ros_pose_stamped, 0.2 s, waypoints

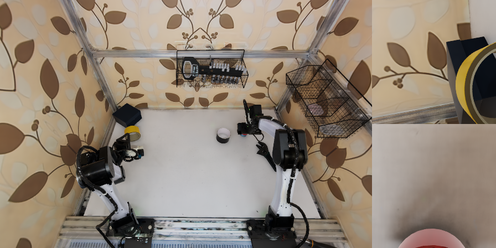R 519 -296 38, 46 0 -89, 1 -100 0, 85. L 403 382 121, 98 -13 -11, -9 16 -98, 41. Camera -138 55 888, 64 1 -77, 1 -100 -1
right_pose: {position: {x: 0.5194, y: -0.2965, z: 0.0383}, orientation: {x: -0.972, y: -0.002, z: -0.236, w: 0.001}}
right_gripper: {position: 0.0849}
left_pose: {position: {x: 0.4032, y: 0.3819, z: 0.1207}, orientation: {x: -0.447, y: 0.596, z: -0.468, w: 0.475}}
left_gripper: {position: 0.0407}

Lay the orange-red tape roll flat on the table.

right_pose: {position: {x: 0.5237, y: -0.2963, z: 0.0401}, orientation: {x: -0.969, y: -0.003, z: -0.247, w: 0.001}}
right_gripper: {position: 0.0848}
left_pose: {position: {x: 0.4032, y: 0.3817, z: 0.1207}, orientation: {x: -0.447, y: 0.596, z: -0.468, w: 0.475}}
left_gripper: {position: 0.0398}
